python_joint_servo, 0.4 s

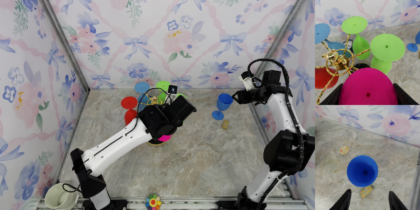R joints -14 107 103 -48 -24 -26, 486 -356 235, 63 26 -74, 34 -94 -4, 59. L joints -57 97 109 -63 -39 -32, 315 23 332, 78 -6 -62, -14 -99 -9, 75. Camera -110 62 902, 62 1 -78, 1 -100 -1
right.servo_j([-0.242, 1.864, 1.792, -0.846, -0.417, -0.446])
right.gripper.move(0.059)
left.servo_j([-0.987, 1.700, 1.895, -1.098, -0.683, -0.562])
left.gripper.move(0.075)

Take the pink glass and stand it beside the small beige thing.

right.gripper.move(0.060)
left.servo_j([-0.988, 1.691, 1.893, -1.088, -0.688, -0.563])
left.gripper.move(0.064)
